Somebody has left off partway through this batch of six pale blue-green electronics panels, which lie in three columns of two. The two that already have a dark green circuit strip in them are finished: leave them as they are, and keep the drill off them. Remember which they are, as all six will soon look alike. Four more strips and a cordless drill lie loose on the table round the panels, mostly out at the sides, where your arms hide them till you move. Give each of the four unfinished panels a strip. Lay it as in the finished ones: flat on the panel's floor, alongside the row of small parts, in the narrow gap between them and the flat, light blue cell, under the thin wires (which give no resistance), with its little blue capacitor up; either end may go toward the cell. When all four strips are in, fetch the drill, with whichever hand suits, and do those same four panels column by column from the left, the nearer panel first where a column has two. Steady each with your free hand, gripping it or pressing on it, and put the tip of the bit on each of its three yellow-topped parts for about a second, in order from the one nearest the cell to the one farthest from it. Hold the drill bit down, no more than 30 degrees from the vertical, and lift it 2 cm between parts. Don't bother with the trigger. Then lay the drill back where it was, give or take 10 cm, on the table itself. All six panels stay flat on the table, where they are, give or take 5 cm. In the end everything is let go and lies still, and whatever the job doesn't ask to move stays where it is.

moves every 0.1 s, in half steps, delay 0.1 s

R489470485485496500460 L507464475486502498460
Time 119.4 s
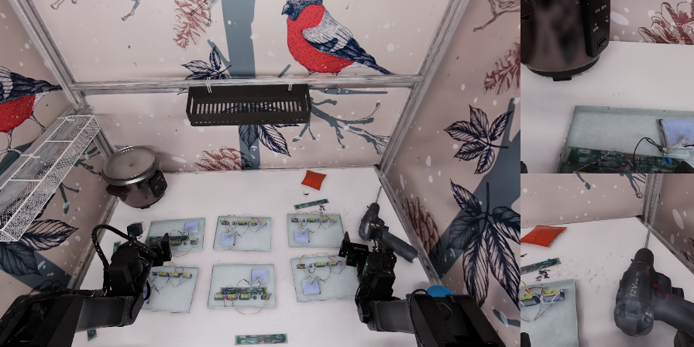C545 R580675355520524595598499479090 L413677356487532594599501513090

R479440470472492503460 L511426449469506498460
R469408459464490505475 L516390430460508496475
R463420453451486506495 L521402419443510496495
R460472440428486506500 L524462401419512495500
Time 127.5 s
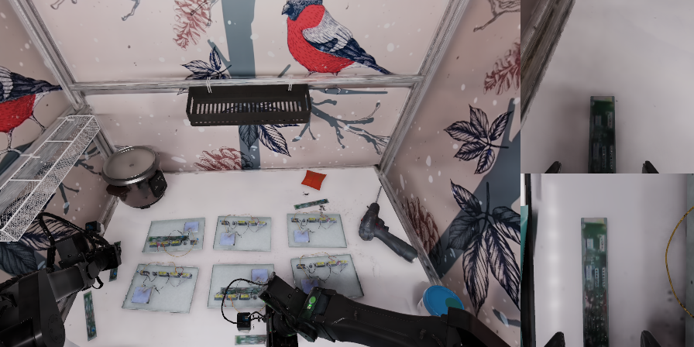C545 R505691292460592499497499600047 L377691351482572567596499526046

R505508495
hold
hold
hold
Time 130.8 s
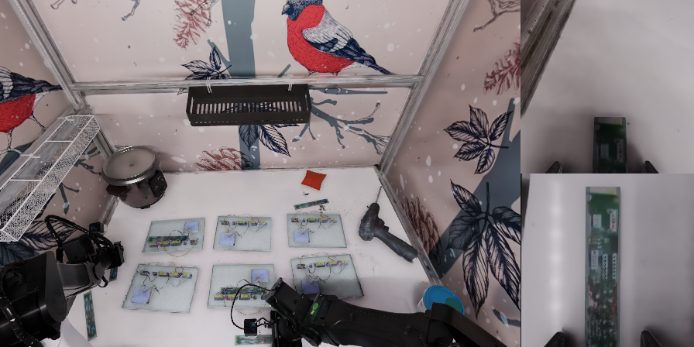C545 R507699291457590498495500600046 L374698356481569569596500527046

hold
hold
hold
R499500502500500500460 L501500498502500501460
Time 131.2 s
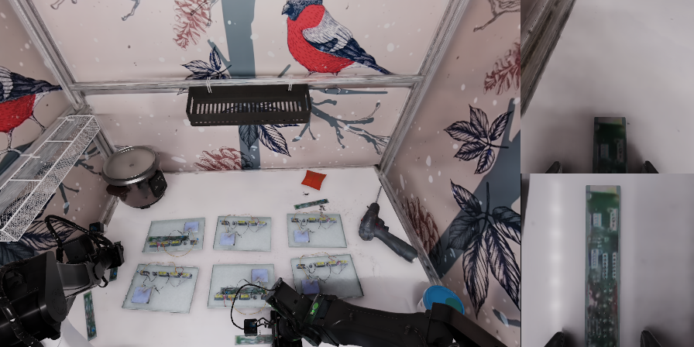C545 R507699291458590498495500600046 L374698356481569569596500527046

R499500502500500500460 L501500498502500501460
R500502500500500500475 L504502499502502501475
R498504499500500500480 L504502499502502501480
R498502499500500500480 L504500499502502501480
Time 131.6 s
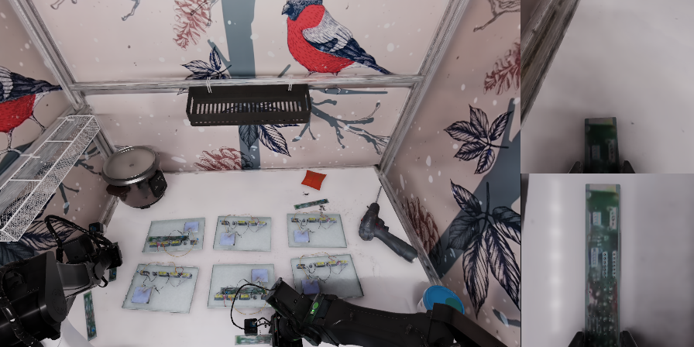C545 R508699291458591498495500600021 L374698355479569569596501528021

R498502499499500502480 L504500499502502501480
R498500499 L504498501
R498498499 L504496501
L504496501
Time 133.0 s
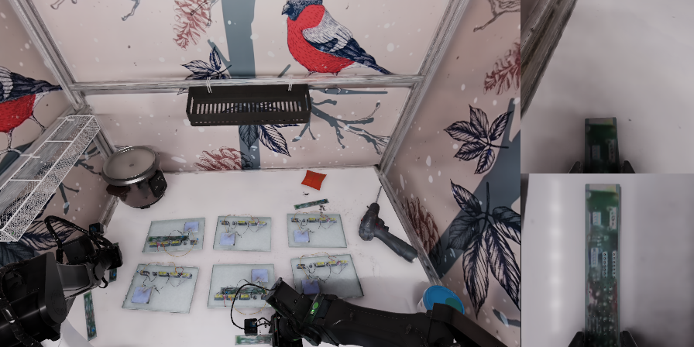C545 R508699291458591497495501600021 L375698355480569569596500527021

L499496504
L499496504
L499496504
L499496504
L499496502
L498496501
L498498501
L497496503
L497496503
L498498501
L497496503
L497496503
L497498503
L498496501
R500464500 L497462503
R500430500 L497426503
R499398502 L497396503
R499386502 L497386503
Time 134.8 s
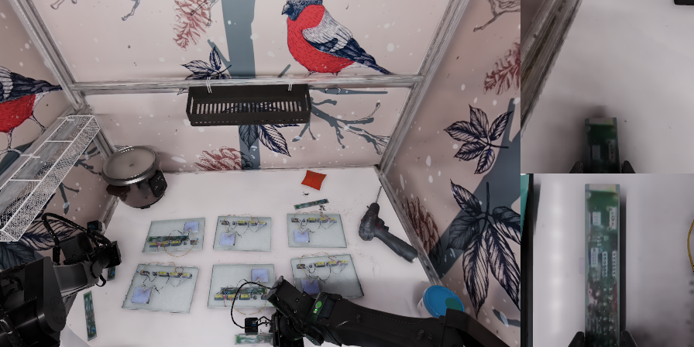C545 R506690292455589499495498600021 L374689356479567571596501527021

R510430494496500493490 L502436494495500497490
R518474486493500488490 L507488487489500493490
R544504505493500486490 L530524487486510492490
R561506528497502489490 L551526493489520495490
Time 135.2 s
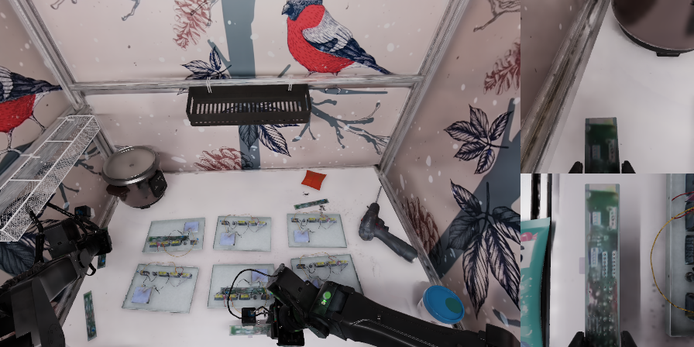C545 R507681292455589499495499600021 L374678356479567572596501527021

R572502548 L569518504494530498490
R554500533 L555512502498524499490
R554502524501490498490 L556510500498526501490
R557504527501488498490 L558508501499528502490
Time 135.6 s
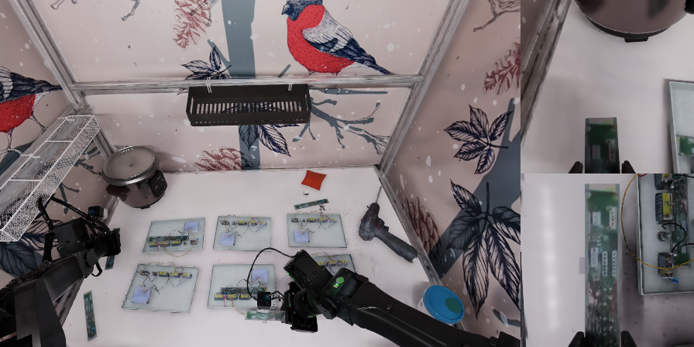C545 R516681300457590502499498600021 L383679358489568573599501514021

R570504539502492499490 L570508502499532502490
R552504524501490498490 L554510500499524502490
R548504521501488498490 L554508500499526502490
R553504526501488498490 L557508503499528502490
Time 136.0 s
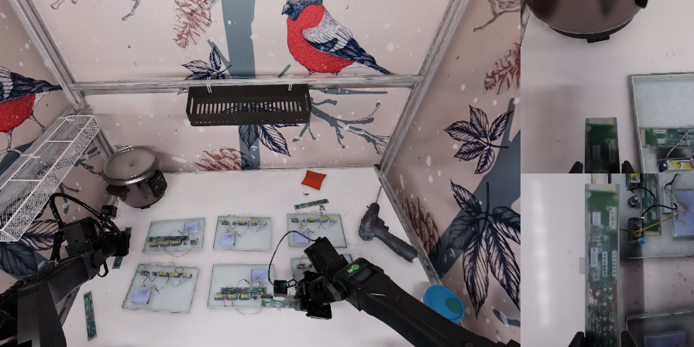C545 R525681308456590505500495600021 L392680359498567574600502500021

R566502540501492498490 L569508504499532502490
R548502529499490498490 L554508500500526500490
R542498530498488499490 L554508498499526502490
R547496533499488502490 L558510499499528502490
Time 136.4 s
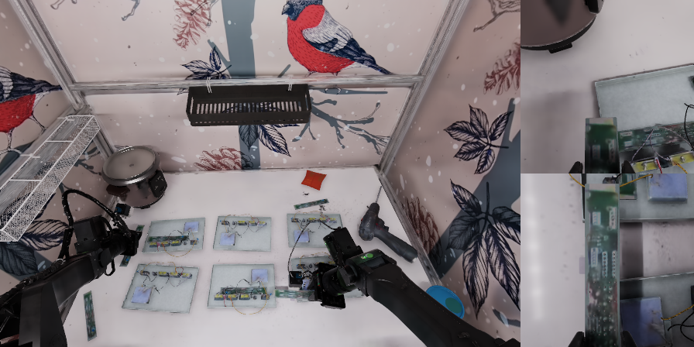C545 R535681315457590507501492600021 L400679360508566575599504487021

R561498545499492502490 L572508500499532502490
R546498531498492501490 L554510498500526500490
R540498527498488501490 L552510497498526499490
R546498531498490501490 L556510500498528501490
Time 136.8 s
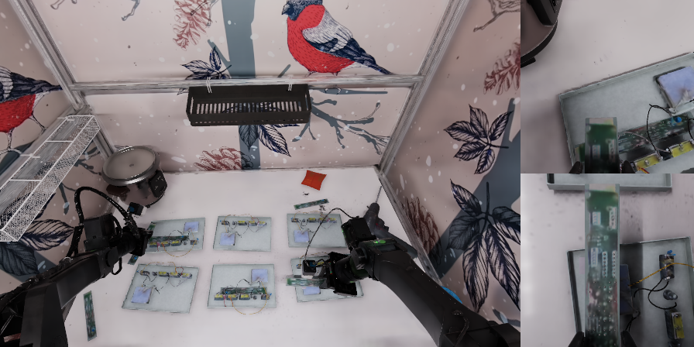C545 R544681322457590509501490600021 L409679361517565574596506473021

R560500540498492501490 L572512502498532501490
R544500528498492501490 L555510504498526501490
R543502526497490503490 L552510507499526502490
R546506529495492503490 L555510510499528502490
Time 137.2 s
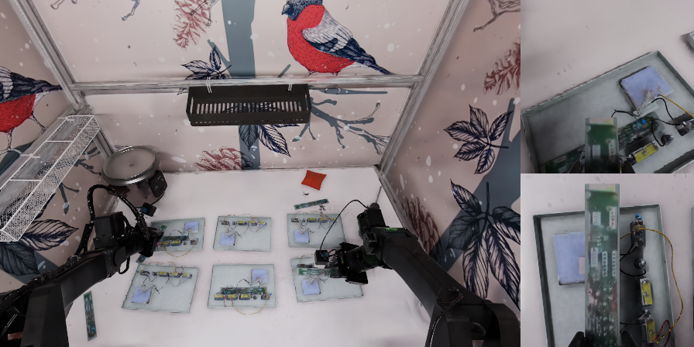C545 R553681330457590512501487599021 L418679362526565571591507460021

R556508539495494503490 L567510511499534502490
R543532526495494503490 L579508512499540502490
R521552507493492502490 L586508512499542502490
R503552495493492504490 L572510508498536501490
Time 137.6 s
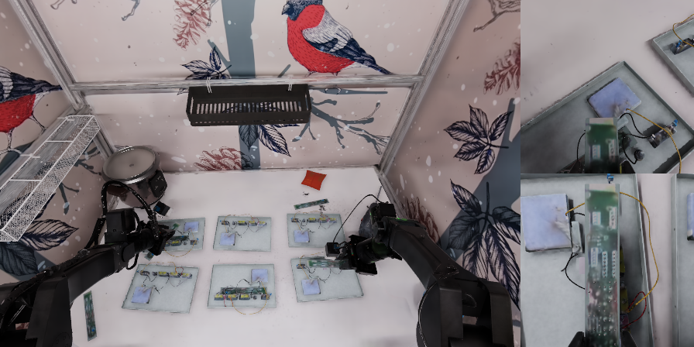C545 R561684337457590513501486599021 L430679364538565566582510444021

R498540491493494504490 L575512507498536501490
R496522491495496505490 L579514508498538501490
R496512493495498503490 L569514506498534501490
R497512489491498504490 L575514505498538501490
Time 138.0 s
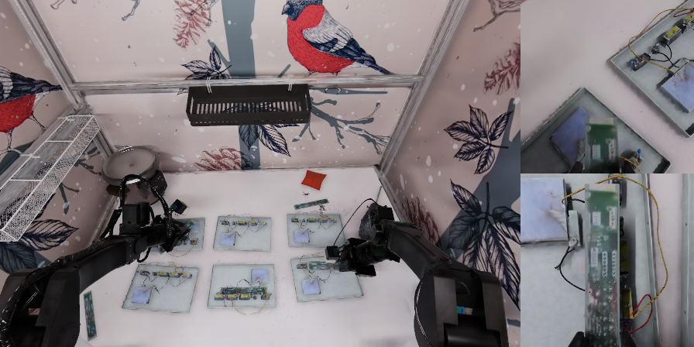C545 R561688337457589513499485599021 L442679366549565559570512429021

R497510487491498504490 L578514504498540501490
R496510484489498503490 L569514506496536501490
R498508485491500504490 L574516503495538503490
R499506487491500502490 L578518502495540503490
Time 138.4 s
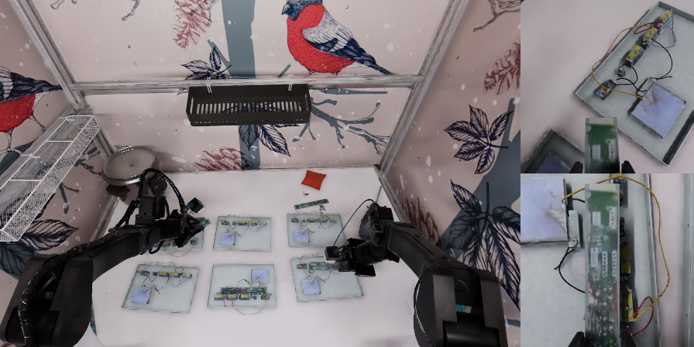C545 R561689337456589511498487599021 L453678368557565550556514418021

R498502491 L568518499495534503490
R500502494 L575520497495538503490
L576520495493540502490
L566520499493536502490
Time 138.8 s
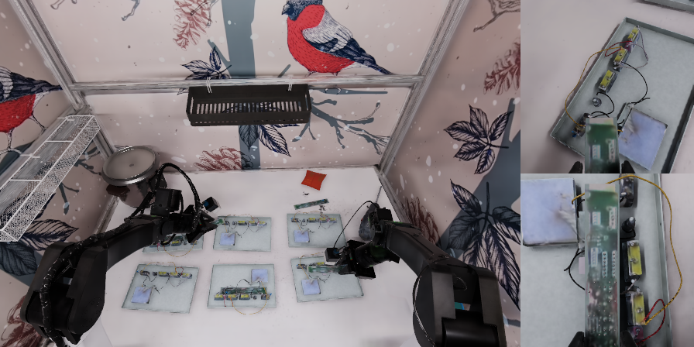C545 R561690335455589508498490599021 L465678370564566540539517410021

L571522496493538502490
R501498504 L576524493491540502490
R499498504 L568524493491536502490
R501498504 L573526490491538502490
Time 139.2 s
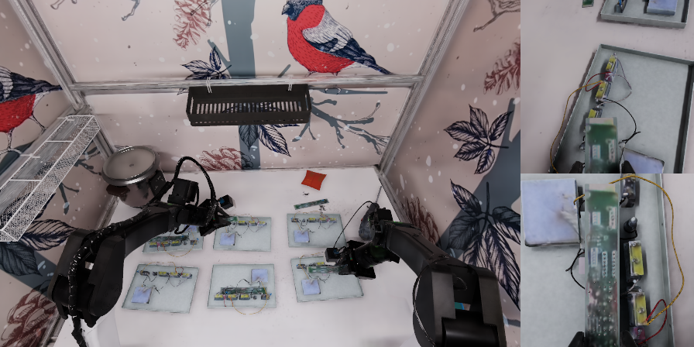C545 R561690335455589508498490599021 L477677372570566529521520404021

R501498504 L573526488491540504490
R501498504 L563526489491536504490
L564530486491536504490
L557534480486534505490
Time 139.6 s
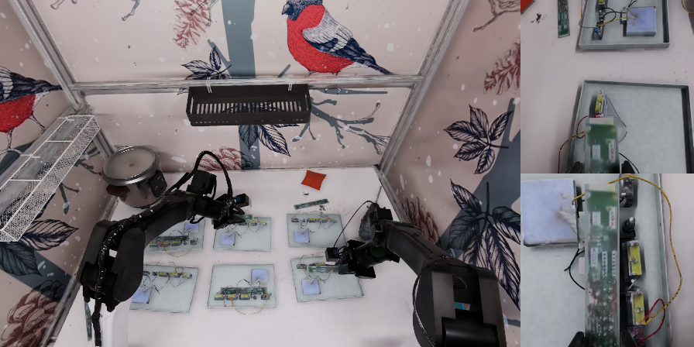C545 R561690335455589508498490599021 L488677374572567518503522402021

L555536486486534505490
L542536482486528505490
L523546475485518502490
L509554473485512502490
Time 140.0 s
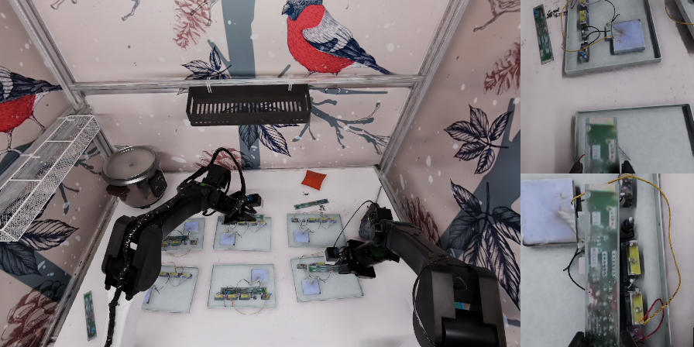C545 R561690335455589508498490599021 L496678375573568508490523403021

L503556480485508500490
L505558483485506500490
L505558483485506500490
L506554485487504501490
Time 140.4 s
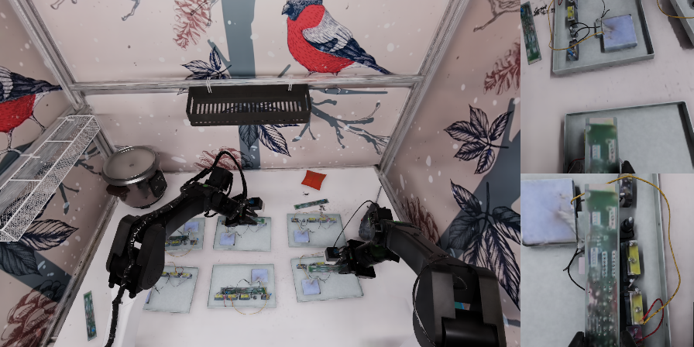C545 R561689335455589508498490599021 L496682374572569506488521403021

L506552485488504499490
L508552486490504499490
L506550485488504499490
L505548483487504501490
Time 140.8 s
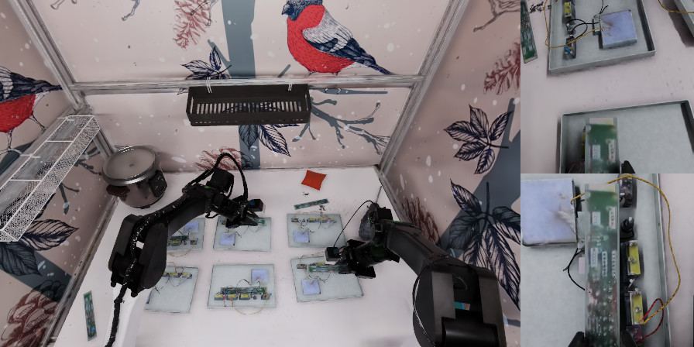C545 R561689335455589508498490599021 L496683374572569506487522403021

L503544482487504501490
L503538482488504499490
L502538484488504499490
L502538484488502499490
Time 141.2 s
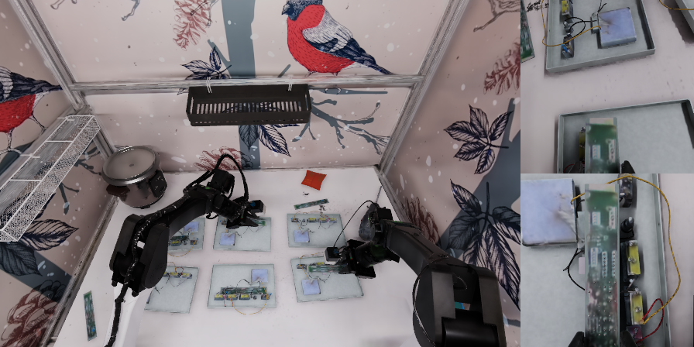C545 R561689335455589508498490599021 L497684374573569505486522403021

L500534484487502501490
L499522487492502500490
L502506494
L501498496
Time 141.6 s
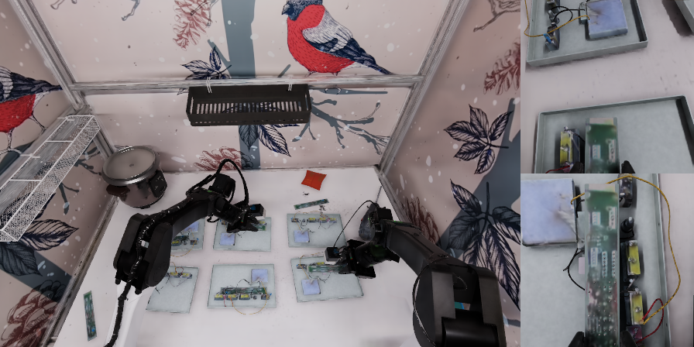C545 R561689335455589508498490599021 L497689373573569501486517403021

hold
hold
hold
R502504501 L502504501499502502490
R506508500 L506508502499504502490
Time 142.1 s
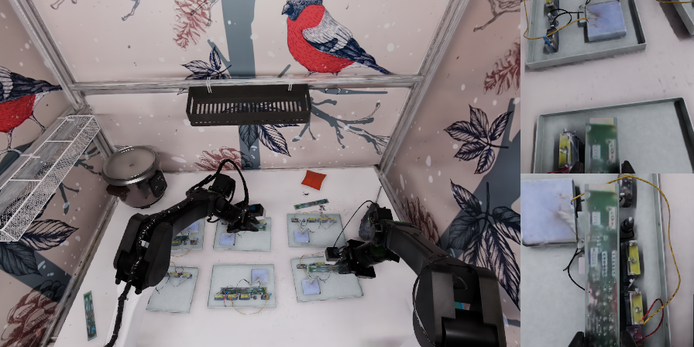C545 R561690335455589508498490599021 L497689372573568501485517403021

R506520500 L505520503
R506530502 L505524505
R504534501 L502522507
R503530497 L502514507
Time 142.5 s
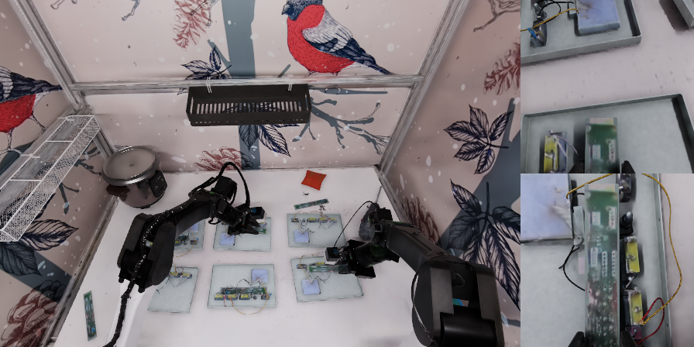C545 R561692336455589508498490599021 L497693371572569498483515402021

R502524501 L501512511
R503520505 L500514515
R500522506 L502518517
R501518502 L501510519
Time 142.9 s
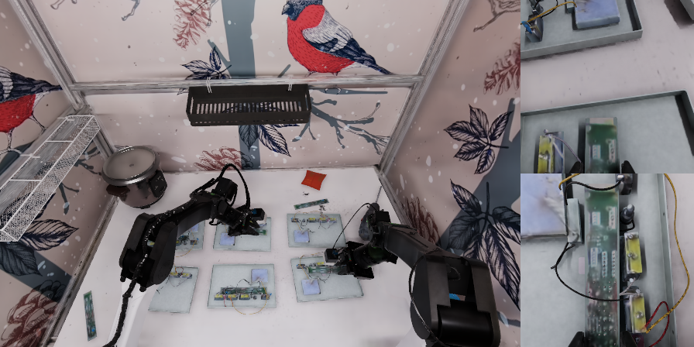C545 R562695337455589508498490599021 L497695372572570498483514402021

R502518501 L501508519
R501518498 L498514514
R501518496 L497514512
R499516496 L497514512
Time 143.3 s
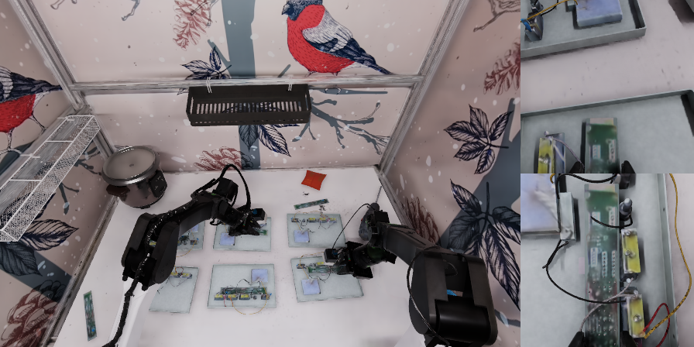C545 R562696338455589508498490599021 L498695372572569498483515403021

R499512496 L497514512
R500510494 L496514509
R500510494 L496514509
R500510494 L496514509
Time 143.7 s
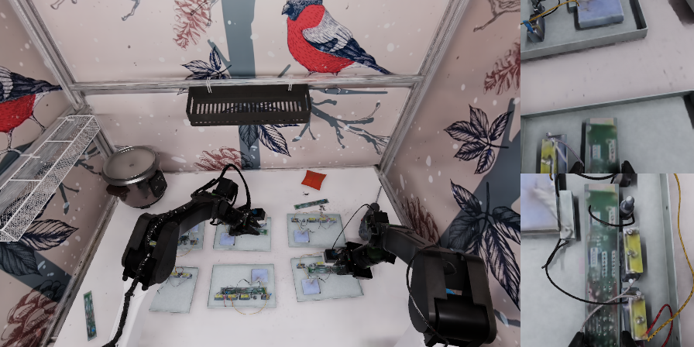C545 R562697338455589509498489599021 L498696373573569498483516403021

R500508494 L496510507
R500506494 L494504507
R500506494 L496504507
R500506494 L497504505
R500506494 L499504504
R502506494 L498504506
R502506494 L497504503
R502506494 L497504503
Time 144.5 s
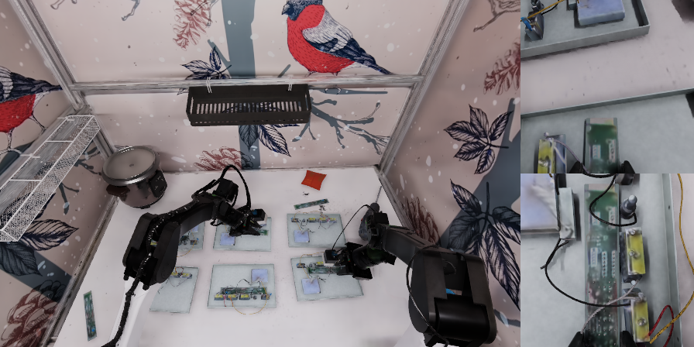C545 R562697338455589509498489599021 L498696373573568498483516403021

R500506494 L498504501
R500506494 L498504501
R502506494 L498504501
R502506494 L498504501
R502506494 L498504501
R502506494 L498504501
R502506494
R502506494
R502506494
R502506494
R503506495
R501506496499500498514 L501502498500500500514
R500506500499498498506 L502502494500500500507
R500470500 L502468494500500500505
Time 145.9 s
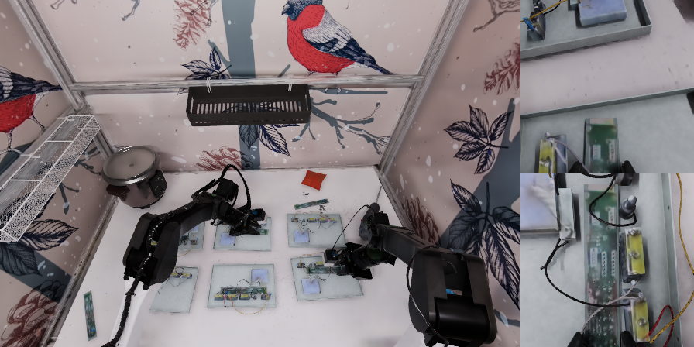C545 R561697338454589509499489599030 L499696374573568500483518403030

R502436499 L499434489
R504402501 L498400491
R502376501 L501368490
R502404494 L506374491500502492500
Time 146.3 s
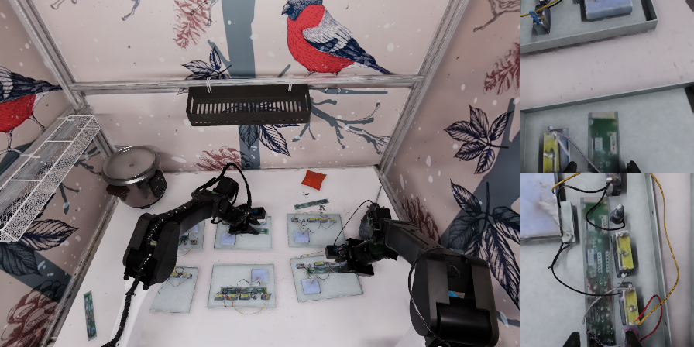C545 R562688340455589510499488599027 L497693375570572500484516403028

R498444483 L505392487501504490500
R494478492494516500500 L506414483501504490500
R489486512498532501500 L508426484501504490500
R486486529501544502500 L484426475501490488500
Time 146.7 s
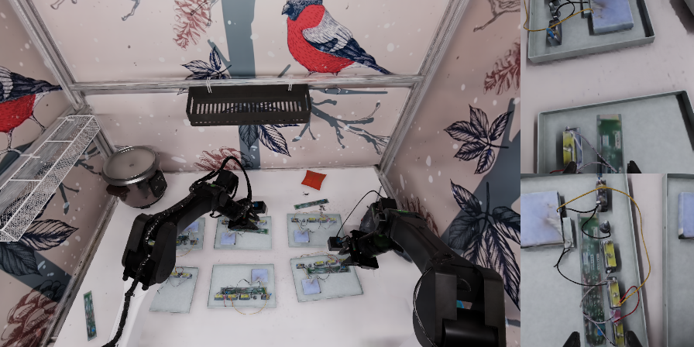C545 R562683340455589511504490599027 L497689375568573499484514402028

R486482540505548503500 L458424464499476487500
R489480541508542502500 L455428466499474487500
R491480543508544502500 L449432482503464488500
R490480545508546500500 L442448491503458488500
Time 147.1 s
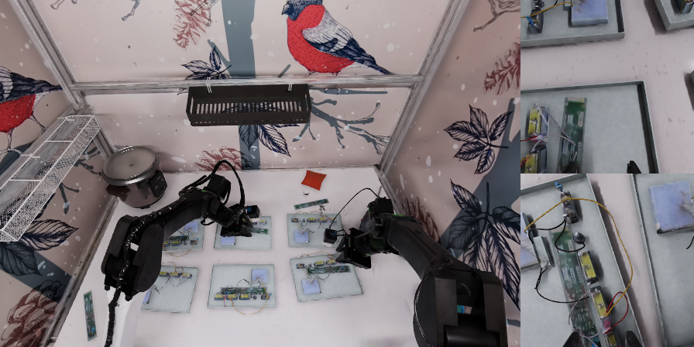C545 R559683344456588520524490597027 L490685367569573504494511401028

R493480542508540500500 L450462485500464492500
R495478544510542501500 L448460486500462492500
R496478548512546501500 L445454490503460490500
R495478544511540499500 L448458484503464490500
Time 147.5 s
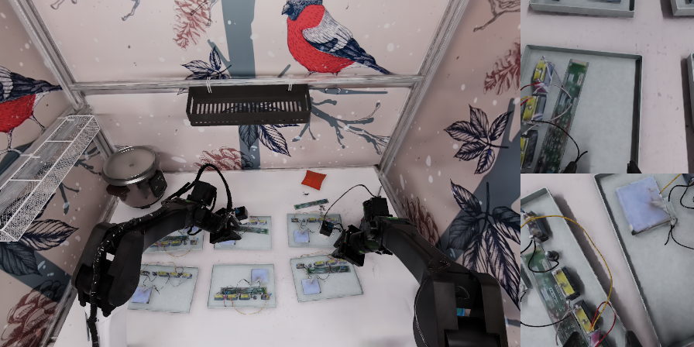C545 R558684348460587527542491590027 L479686361565574513513506401028

R494476548513542499500 L444456485502462492500
R495474552514546502500 L440460484502458492500
R496476547512542501500 L449466482500464492500
R498474549514544502500 L443466481500462492500
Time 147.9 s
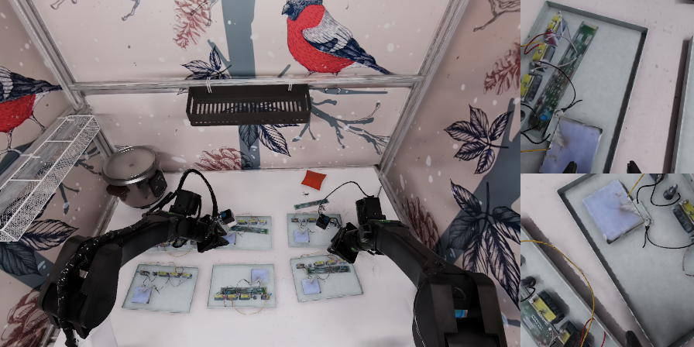C545 R556684352465587534557491581027 L469684356561576523532503405028

R496472555515548500500 L439466482500460492500
R498472549515542500500 L447470480500464494500
R497472551514544502500 L443470479500462494500
R500474554514548502500 L440472476500460494500
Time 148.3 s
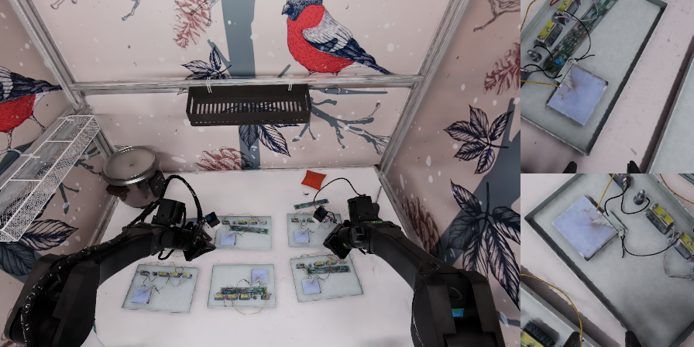C545 R555684357472586542571490569027 L459683352555577532549502413028

R499476549514544502500 L444476477500464494500
R497480553514546502500 L440476476500462494500
R497482557514550502500 L436476475498460493500
R499484551512544501500 L444480475498464493500
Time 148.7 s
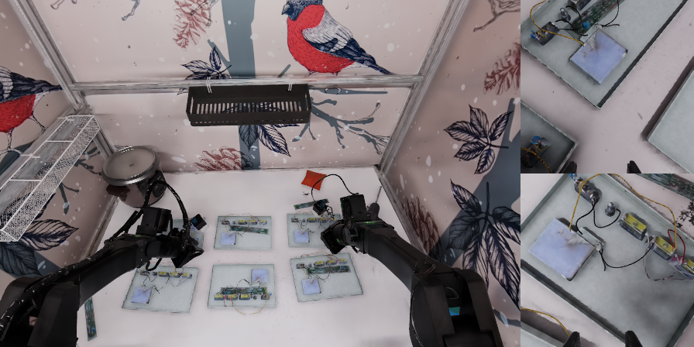C545 R553684361480586548583489554027 L449683347547579540565499424028

R499476558514546502500 L441480472497462495500
R499468566518550503500 L439486465495460495500
R497464565520544503500 L445490465495466495500
R495464565520546503500 L439490463493464494500
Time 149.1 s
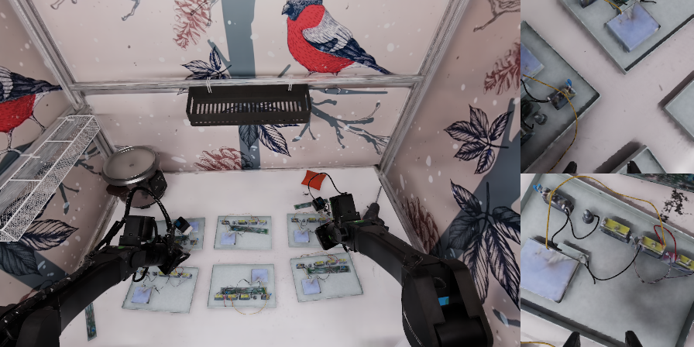C545 R552685365489586551592490538027 L438682343538580546579498438028

R497466565518548503500 L435490462493462496500
R496466561518544501500 L446492463493466496500
R496466561518546503500 L444492461493464496500
R497468557518550503500 L439494457493462496500
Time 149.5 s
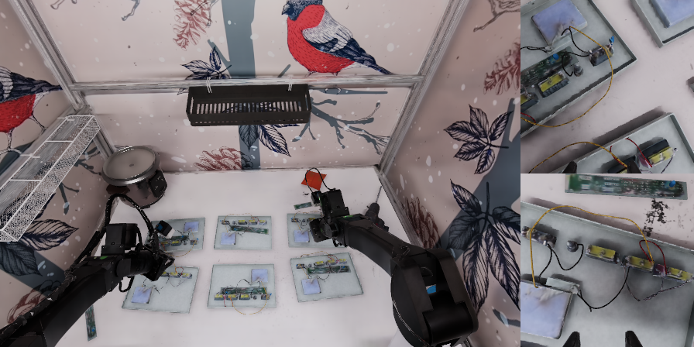C545 R550685370498585553597490520027 L428681339529582550588497453028

R500468556518544503500 L446496461493466494500
R499470551516546500500 L443496458493464496500
R499472549515550500500 L441498458493462496500
R500472548515544500500 L448500462493466496500
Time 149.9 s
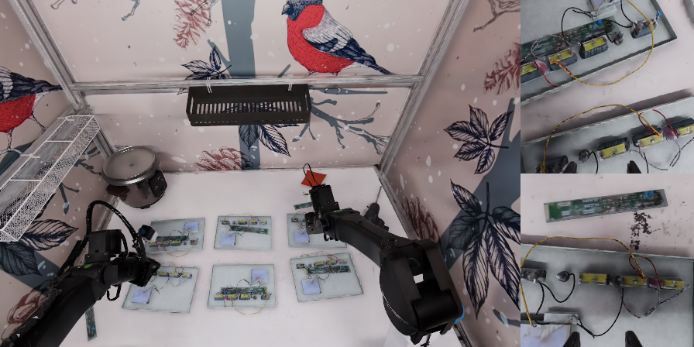C545 R549684376508583555600490500027 L417681333518584551596496472028

R501472546514546502500 L445498459493464496500
R503474544512550501500 L441498458493462496500
R502474542513544499500 L449498460495466497500
R500476541513546499500 L447498459495466497500
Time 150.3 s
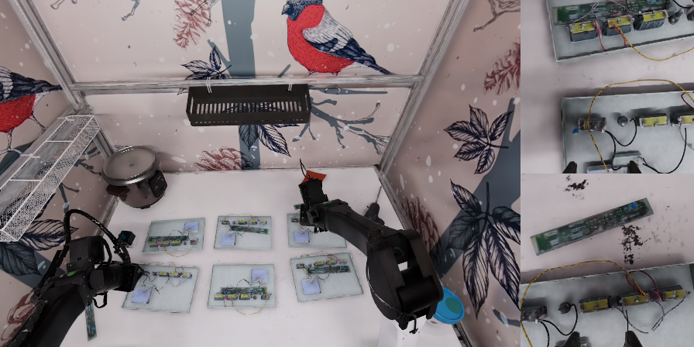C545 R547684382517582555598492481027 L406681328507586550600497491028

R501478537513550499500 L443500456495464497500
R503478536513544499500 L450500462495466497500
R502478533513546499500 L448500462495466497500
R502478532511550497500 L442498460495464497500
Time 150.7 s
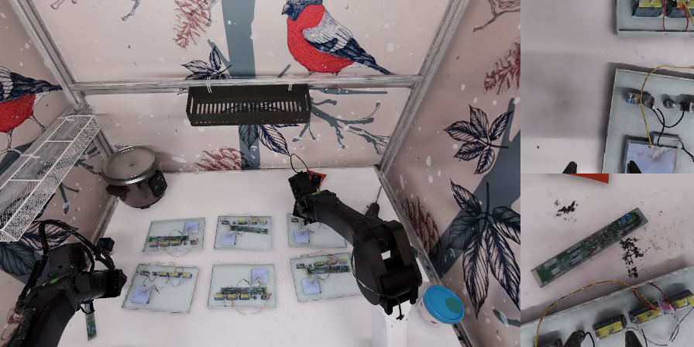C545 R546684386525582552593494464027 L397682322499589546600497509028

R502476533511544497500 L447496466497466497500
R502480532511546497500 L445494467498466499500
R506484526509550496500 L440492468498464499500
R506482524509544496500 L445490473498466499500
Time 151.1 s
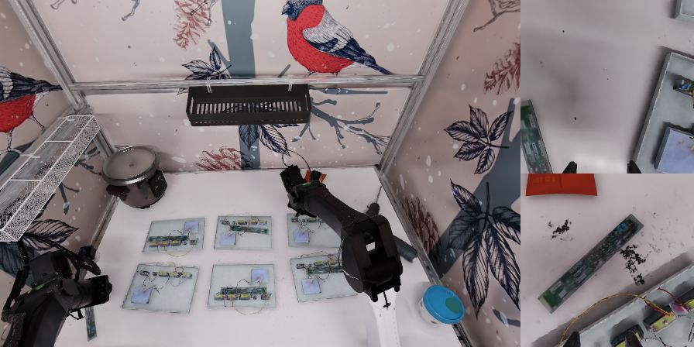C545 R544683392534581548584497445027 L387683315490591541596498528028

R504492524508544494500 L442490477498466499500
R505496520506542493500 L443490479499468502500
R504498526508540494500 L442492479501468502500
R508498510504530491500 L460490487503476503500
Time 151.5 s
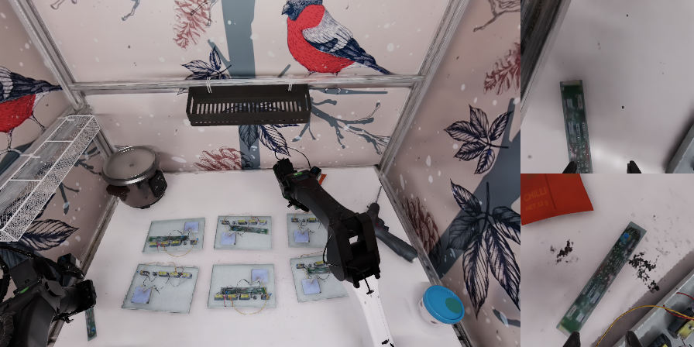C545 R542685399540581543572501431027 L378685310484593533590500544028

R512504501503522490500 L473498501505486503500
R510506501503514488500 L480504511507492504500
R506506508505510489500 L484510512509494504500
R505504514507508489500 L487512511510494503500
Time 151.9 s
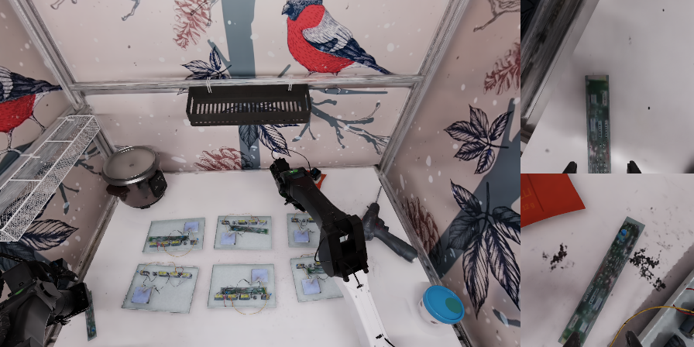C545 R543688399543582538567499426027 L375686309482593531588501548028

R504500516509506490500 L492514508508494502500
R505498514509506490500 L492514506508494502500
R504496516508506492500 L494514507508494502500
R504496518508506492500 L494514507508496500500
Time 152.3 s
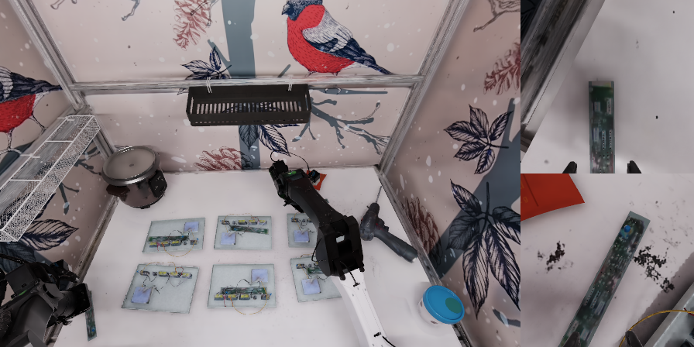C545 R542691400544582537566498425027 L375690310481593531587501549028

R505496514508506492500 L494510507508496500500
R507492506506506491500 L496504507508496500500
R509486504507504489500 L498498506508496502500
R509484506507504489500 L498496506508496502500
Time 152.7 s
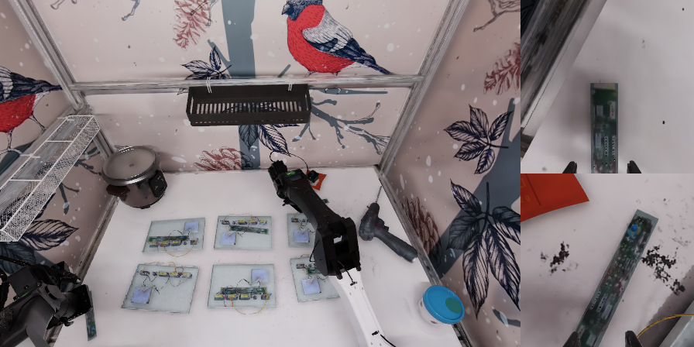C545 R542693401544582537566499425027 L374691310480593531587501550028

R508484508509504490500 L501498504506498500500
R508484508509504490500 L501496504506498500500
R505488505506504491500 L501496504506498500500
R501490504505502495500 L501496504506498500500
